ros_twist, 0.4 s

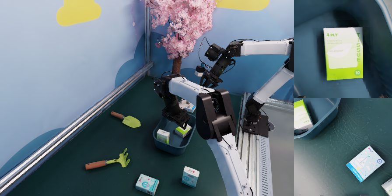R 269 -259 162, 39 41 -83, 71 -71 -2, 35. L 320 -28 79, -21 -25 -94, -91 40 10, 75. Camera 157 611 651, 38 -74 -56, -89 -46 0

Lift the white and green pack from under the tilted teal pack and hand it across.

right_twist: {linear: {x: 0.000, y: 0.000, z: 0.000}, angular: {x: 0.00, y: 0.00, z: 0.00}}
right_gripper: {position: 0.035}
left_twist: {linear: {x: -0.018, y: -0.032, z: -0.099}, angular: {x: -0.03, y: -0.02, z: 0.01}}
left_gripper: {position: 0.075}
